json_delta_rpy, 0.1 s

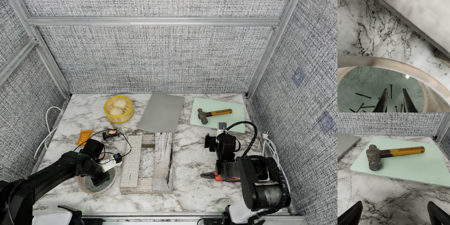R 386 -307 74, 90 -7 -42, -6 -100 5, 92. L 203 222 21, 14 -18 -97, -81 -58 -1, 18. Camera -131 -64 872, 64 0 -77, 0 -100 0

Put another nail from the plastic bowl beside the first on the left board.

{"left": {"position": {"x": 1.5, "y": 1.5, "z": -1.2}, "rotation": {"roll": 0.1, "pitch": 0.4, "yaw": 0.6}, "grip": 0.20}}
